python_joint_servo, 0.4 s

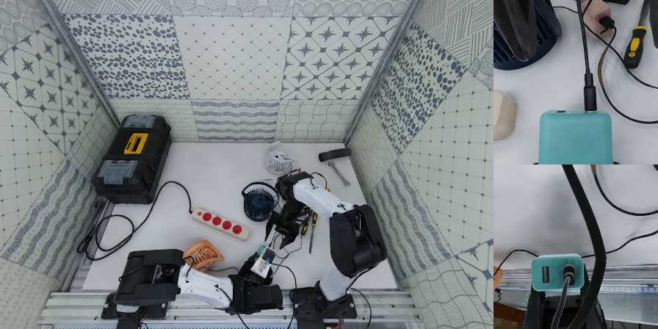R joints 20 96 67 -80 -30 38, 175 -148 114, -46 38 -80, -43 -89 -17, 50. L joints -92 115 59 -3 -57 -38, 137 -103 52, 82 -28 -50, -44 -87 -22, 40. Camera -100 -50 884, 62 0 -78, 0 -100 0
right.servo_j([0.344, 1.680, 1.163, -1.404, -0.524, 0.662])
right.gripper.move(0.050)
left.servo_j([-1.598, 2.002, 1.032, -0.053, -0.987, -0.669])
left.gripper.move(0.040)

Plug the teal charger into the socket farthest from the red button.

right.servo_j([0.344, 1.680, 1.160, -1.404, -0.524, 0.662])
right.gripper.move(0.049)
left.servo_j([-1.606, 1.992, 1.057, -0.025, -1.003, -0.664])
left.gripper.move(0.000)
